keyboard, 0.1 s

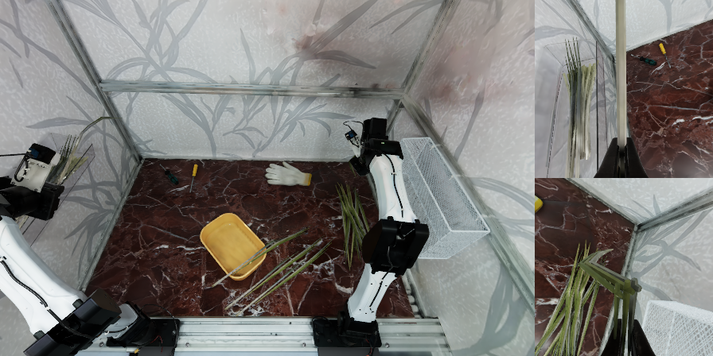R 373 622 591, 34 78 53, 80 -53 27, 6. L -490 478 351, -8 63 77, 94 32 -16, 6. Camera 895, 2 77 64, 100 -3 0

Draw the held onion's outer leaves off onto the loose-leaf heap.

R> d5 f16 s22 k3 e2 l1 x2 L> a19 r2 s4 k2 q3 j2 x3
